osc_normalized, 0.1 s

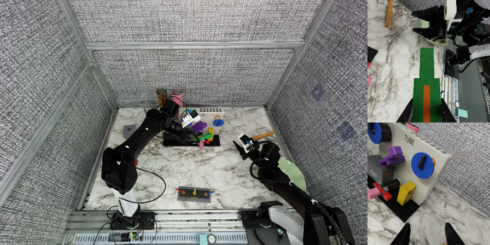R 330 -219 183, 88 43 -22, 48 -79 38, 42. L 294 5 253, -18 -85 -50, -81 -16 56, 30. Camera -118 64 887, 63 0 -78, -1 -100 -1

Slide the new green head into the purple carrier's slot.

[-0.014, 0.004, 0.045, -0.052, -0.033, 0.090, 0.08, 0.000, 0.000, 0.000, -0.003, -0.007, 0.001, 1.00]
